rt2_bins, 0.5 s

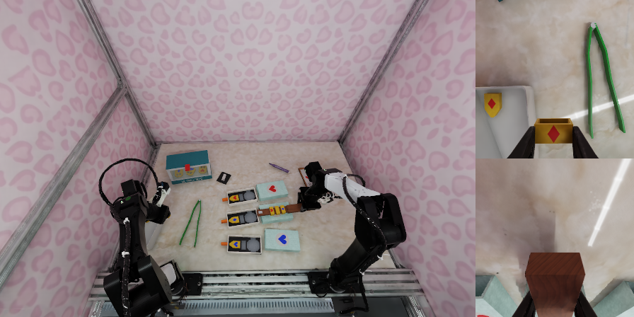R 293 -227 50, -2 21 -98, -99 -12 0, 34. L 233 367 127, 35 -13 -93, -30 -95 3, 35. Camera -112 66 893, 64 0 -77, -1 -100 0

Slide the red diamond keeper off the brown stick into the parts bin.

0 127 128 128 128 129 128 255 125 165 132 132 132 158 255
